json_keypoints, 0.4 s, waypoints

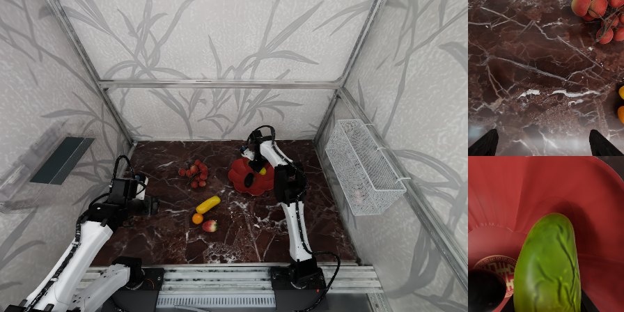R 504 -193 45, 19 -2 -98, 73 -66 15, 44. L 238 283 168, 56 0 -83, -1 -100 -1, 84. Camera -128 -59 888, 65 -1 -76, 0 -100 1
{"right": {"points": [481.4, -190.2, 163.1, 480.2, -171.5, 40.3, 527.1, -214.0, 50.1]}, "left": {"points": [170.1, 283.1, 267.8, 237.2, 231.4, 168.1, 237.9, 335.4, 168.9]}}

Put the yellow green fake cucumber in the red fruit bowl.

{"right": {"points": [484.8, -194.2, 166.4, 481.4, -170.9, 42.6, 536.7, -222.5, 55.1]}, "left": {"points": [170.1, 283.3, 267.6, 237.2, 231.2, 167.9, 237.9, 335.9, 168.7]}}
